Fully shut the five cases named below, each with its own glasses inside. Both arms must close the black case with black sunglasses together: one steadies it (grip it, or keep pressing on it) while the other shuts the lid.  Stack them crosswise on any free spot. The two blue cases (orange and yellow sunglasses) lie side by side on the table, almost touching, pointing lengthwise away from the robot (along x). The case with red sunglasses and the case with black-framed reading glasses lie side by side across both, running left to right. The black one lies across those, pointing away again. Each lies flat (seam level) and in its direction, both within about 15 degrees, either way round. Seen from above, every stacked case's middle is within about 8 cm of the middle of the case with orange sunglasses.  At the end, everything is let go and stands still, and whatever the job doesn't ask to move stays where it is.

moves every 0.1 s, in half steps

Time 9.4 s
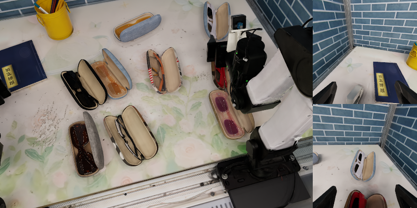C560 R553644392496519598599489506090 L384636351448512585585497553089

R474490498502494500500 L504488524497504495460
R448478493502488500500 L511478548494506492460
R425472488504484501500 L519470573493510488476
R418464484508484502500 L526468585492512484500
R421468485508486502500 L531488584484514480500
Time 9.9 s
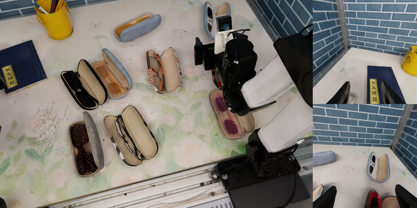C560 R540642389484519597598488519090 L386631362452517586587494550048

R449476491505494503500 L526502560486512482500
R449472489507494504500 L533508558482512481500
R442468484509492506500 L540514562478512480500
R426464475510488509500 L547506578479514478500
R446466485508492508500 L536502561484512482500
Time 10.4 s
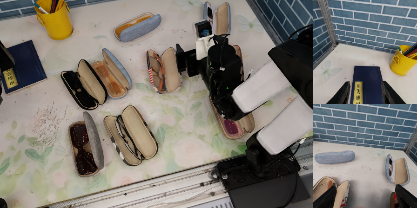C560 R526642384472519594595488530090 L392630375461529587589489544048

R451464482510494509500 L540508553483512479500
R446464476510494511500 L547514553479512478500
R430464466510488511500 L558506566477514476500
R448464477510492511500 L547502553482510481500
R452464476509494513500 L549506543480508481500
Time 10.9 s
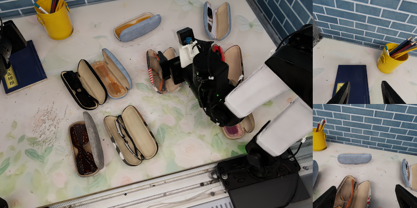C560 R514640377462517591591488540090 L400629386471542586591483539048

R448464469509492513500 L552512538476508480500
R433464456509488515500 L563510545473510477500
R452466470507492514500 L550506533478508480500
R456468469507494514500 L551510525478506480500
R454470462505492514500 L555516520474506479500
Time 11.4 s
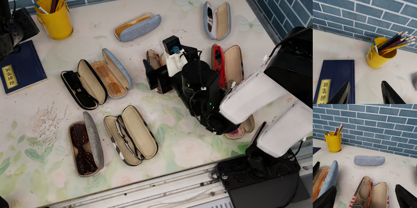C560 R503638368452514587586489549090 L409630394480555581590478537048

R439468446507488514500 L566514527470506478500
R454470462505492514500 L555510520478506482500
R460472461505494514500 L555512512475504484500
R460472455502492515500 L555518503471502483500
R449472440502488515500 L566514508470504480500
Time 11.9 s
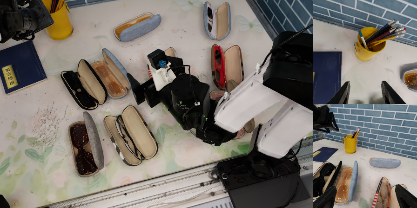C560 R492636357442511580580490559090 L420631399489568573589474537048

R460474455502492515500 L555512503475502484500
R465474456502494515500 L553514493473502485500
R465474450502492515500 L553518486470500486500
R457472434500488516500 L563518489467500484500
R466472453501492515500 L550516488472500487500
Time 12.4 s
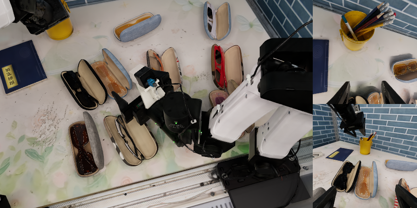C560 R483635344432509573572492568090 L431632400497578563587471539048

R468474453501492515500 L551518478470500488500
R468478447499490514500 L549520469468498488500
R460478428498486516500 L558518467466498487500
R468476447498490516500 L548518471471498491500
R454478485497496514500 L550522457465498491500
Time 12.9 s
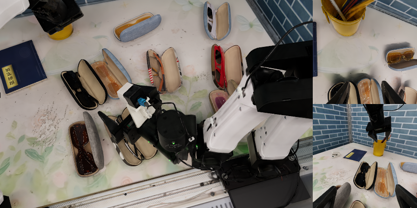C560 R476635332424506565565494576090 L441633397503587550586472543048

R437478513497498514500 L553524445459496492500
R434480519497498512500 L550520448461496492500
R457484514498496510500 L552522432456494493500
R481486503498496508500 L550526416452492494500
R492488500498498508500 L538524423455492497500
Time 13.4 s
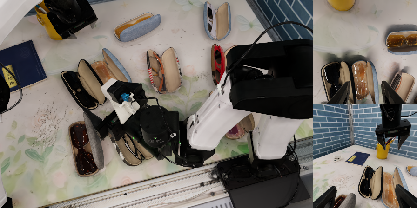C560 R468634334423505564564496577090 L452635389506595532584478550048

R494488500498498508500 L527524410454492501500
R494488500498500508500 L514522402456492503500
R496488501498500508500 L506520401456492503500
R495490503499500506500 L504532427464494505500
R497490503 L500542451469496507500
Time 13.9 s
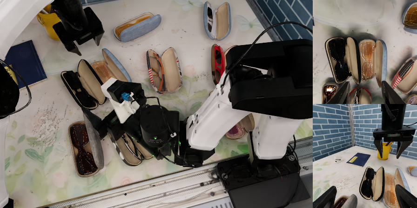C560 R468633334423504564564498577090 L455639376505599512582489555048

R498494501 L498550468476496506500
L496554476478496507500
L497546479480498505500
L497538481482498506500
L499534481483498504500
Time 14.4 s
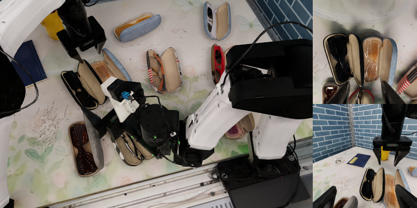C560 R468632334423503564564499577090 L455646375503600505582495557048

L498532483484498504500
L498530483486498505500
L498526485486498505500
L498522485489498503500
L498520485489500503500
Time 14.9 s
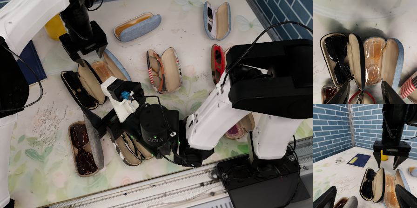C560 R468632334423503564564499577090 L455649375502600502582497557048

L498514485489500503500
L498512485491500504500
L498512485491500504500
L498510485491500504500
L497510487491500502500
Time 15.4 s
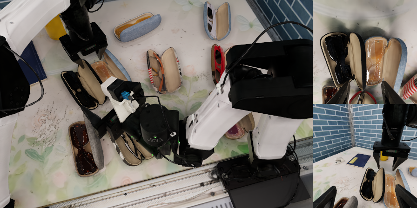C560 R468632334423503564564499577090 L455650374501600500582499557048

L499506489493500502500
L501500494
L502494499
L501494502
L501496502
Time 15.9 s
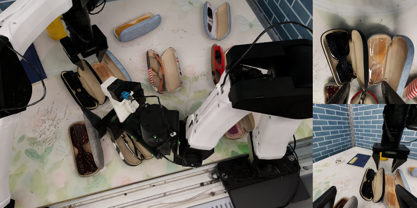C560 R468632334423503564564499577090 L455651373500600497582501557048

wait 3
L502518499
L505536495500498500500
L503538495
L505534497
L507524506507498498500
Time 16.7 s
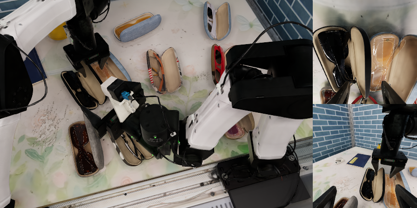C560 R468632334423503564564499577090 L455658371500600495582503558048

L505522505507498498500
L505516503507498498500
L505510505507500498500
L503508503507500498500
L503506503507500498500
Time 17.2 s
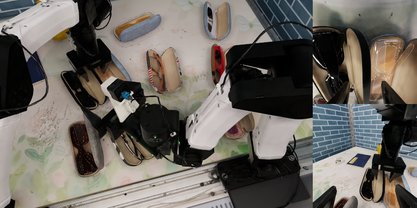C560 R468632334423503564564499577090 L455663371500600495581503558048

L502508500
L503502503507500498500
L503496503507500498500
L503490503507500498500
L501486502
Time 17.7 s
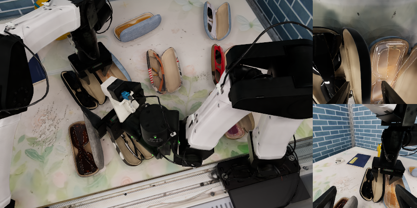C560 R468632334423503564564499577090 L456666371500600496581503558048

L500486500
L500486500
L500486498
L500484500
L501482502
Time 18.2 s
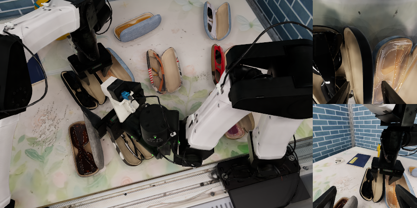C560 R468632334423503564564499577090 L456665371500600496581502559048

L501486504
L501494502
hold
L500504498
L499504498
L499504498
L499504498
hold
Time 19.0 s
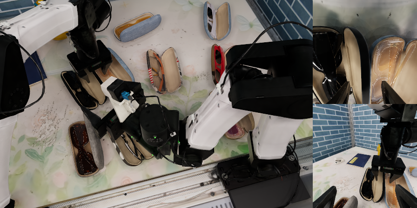C560 R468632334423503564564499577090 L456664372501600498581500558047

L498502500498500501460
L498502500498500501460
L500502500498500501474
L500502500498500501490
L500502500498500501491
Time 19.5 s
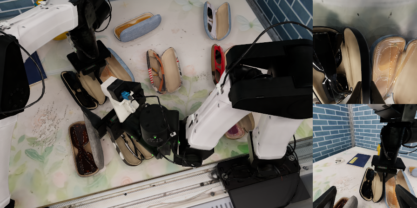C560 R468632334423503564564499577090 L456663371501600498581501558011

L500502502500500500491
L501504502
L500506502
L500506502
L500506502
L500506502
L500506502
L500504500
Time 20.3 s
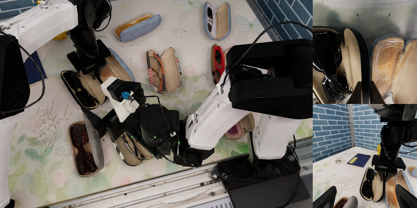C560 R468632334423503564564499577090 L456663372501600498581500558011

L500504500
L499504498
L499504498
hold
hold
L499502498
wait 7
L499486498
L499470498
L500446500
L502422509505498497491
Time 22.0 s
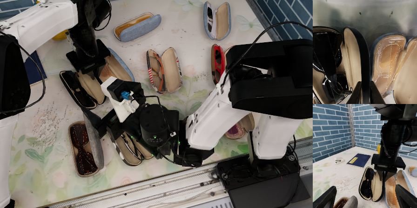C560 R468632334423503564564499577090 L456661371500600497581501558011

L501400513516492485491
L498390508522486477491
L496378499529482468491
L490362506538478462491
L490362508546478458491
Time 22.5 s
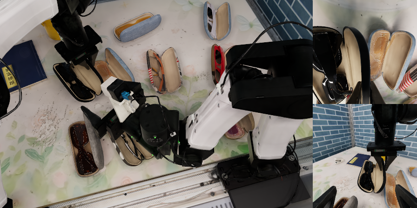C560 R468632334423503564564499577090 L454646369512599506576487564011

L494372507546480456491
L498384501546482456491
L502386500546484454491
L501388496548486454491
L500386494551486453491
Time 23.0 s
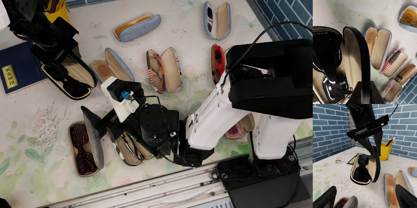C560 R468632334423503564564499577090 L450632363530592526562460568011

L499388489555488454491
L500390484557490454491
L506406500546496464491
L512420517537498474491
L515434532529502482491
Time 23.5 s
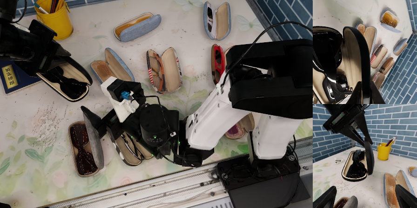C560 R468632334423503564564499577090 L448623357542580543549440563011

L512450528524502487491
L509454523521502489491
L507456520519502490491
L506460518518500492491
L503466511514500493491
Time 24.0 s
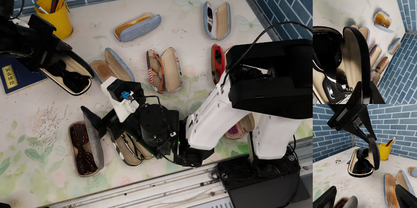C560 R468632334423503564564499577090 L449619359546575548547434559011

L502472507511500497491
L501484502507500498491
L500496502
hold
hold
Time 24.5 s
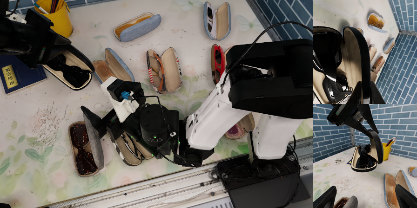C560 R468632334423503564564499577090 L449616360547572551546431556011

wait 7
R489498510
R477498517502500499500
R464498528505500497500
R459508531506500493500
R462518528506498491500
R476520515504498491500
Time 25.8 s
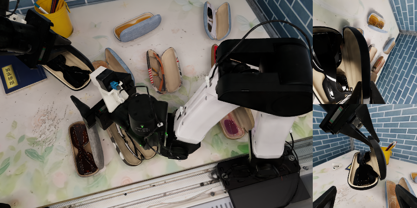C560 R462630339424500565565499576090 L449616360547572551546431556011

R479518511504496491500
R481516512504498493500
R480516514504498493500
R480518514502498490500
R483518512502498490500
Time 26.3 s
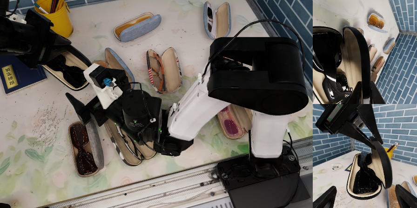C560 R458629341423500564564497577090 L449616360547572551546431556011

R482518514502500492500
R483520512502500490500
R487522509502500490500
R492520506502498492500
R495520505502500492500
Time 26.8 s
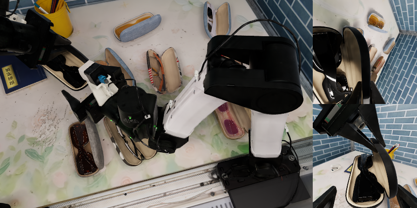C560 R456629343423500564564496577090 L449616360547572551546431556011

R495522503502500492500
R497520503501500494500
R497520503
R497514503
R500504502
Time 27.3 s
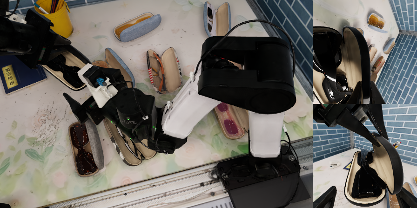C560 R456632343423503564564494577090 L449616360547572551546431556011

hold
R500496500
R500496500
hold
hold
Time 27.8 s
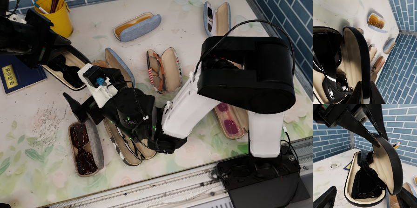C560 R456632343423502564564494577090 L449616360547572551546431556011

hold
hold
hold
hold
R500500500500500500460
R500500500500500500460
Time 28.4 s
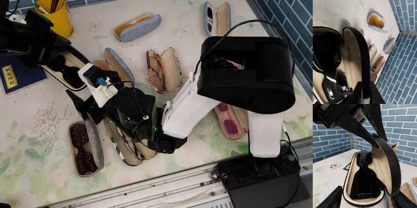C560 R456632343423502564564494577065 L449616360547572551545431556011

R500500500500500500475
R499498498500500498487 L503502497
R500498498500500498487 L503502497
R500498498500500500487 L501502496
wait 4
L500502498498500501540
L500502498498500501540
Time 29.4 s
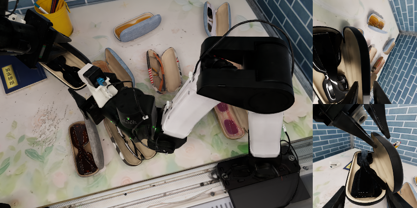C560 R456633343423503564564493577059 L449617360546573551545431557035

L500500500500500500540
R500492500 L501496504502500500540
R500490500 L500494506502500499534
R500490500 L500494506502500499516
R500490500 L503494505
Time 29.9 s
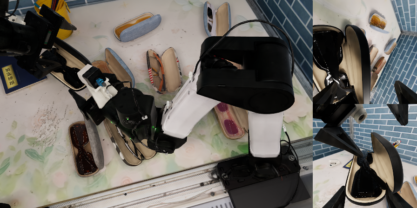C560 R456633343423504564563493577059 L448617360546573550546432558088

R500490500 L503494505
R500490500 L503494505
R500490500 L497498505495500505500
R500490500 L492500506489500512500
R500492500 L484508506476500523500
R500494500 L476520498466500531500
R500496500 L472532487456500536500
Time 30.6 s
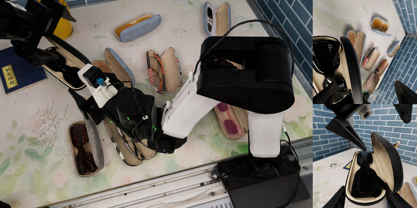C560 R456633343423503564564493577059 L447615364540580545551440562088

R500496500 L469542474451498539500
L470550462449498541500
L472556454447498540500
L473560452452498537500
L472560454456498535500
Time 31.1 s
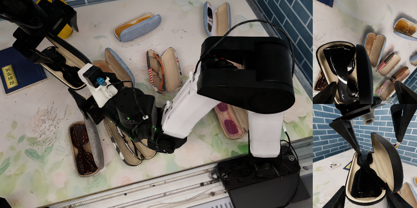C560 R456632343423502564564494577059 L445622363522595523560468573088

L474554456464498530500
L480534466474498522500
L482528471482498514500
L485524476487498509500
L487526478490498508500
